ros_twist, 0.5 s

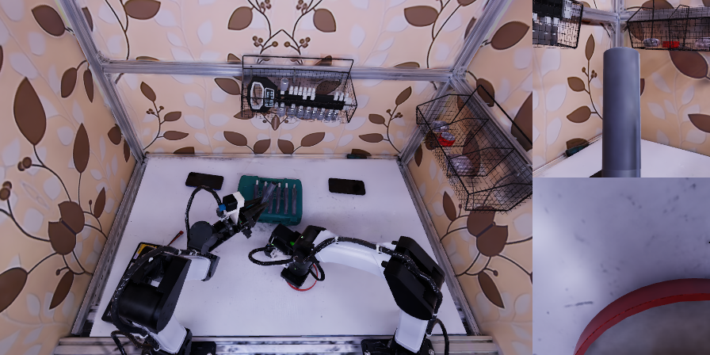R 206 -26 29, -1 4 -100, 82 -57 -3, 19. L 334 79 255, 51 -82 25, -85 -53 1, 13. Camera -107 92 909, 63 -3 -77, -2 -100 3

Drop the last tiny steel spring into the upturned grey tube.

right_twist: {linear: {x: -0.003, y: -0.004, z: -0.021}, angular: {x: -0.05, y: 0.05, z: 0.00}}
right_gripper: {position: 0.018}
left_twist: {linear: {x: 0.000, y: 0.000, z: 0.000}, angular: {x: 0.00, y: 0.00, z: 0.00}}
left_gripper: {position: 0.000}
